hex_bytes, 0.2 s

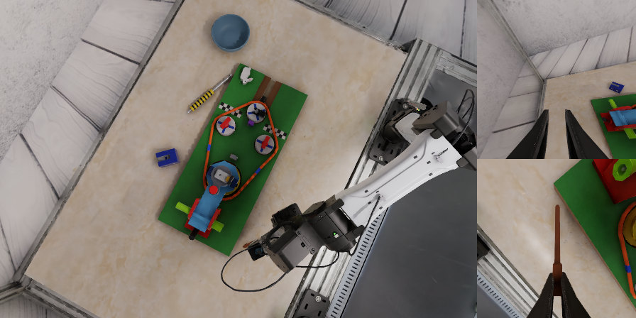R 109 741 -83, -22 97 -15, -45 3 89, 11. L -138 507 -243, -87 34 36, 45 27 85, 23. Camera 845, 0 99 13, 100 0 0

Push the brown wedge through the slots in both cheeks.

8287CE803708834977FFF800800800800800800C0C
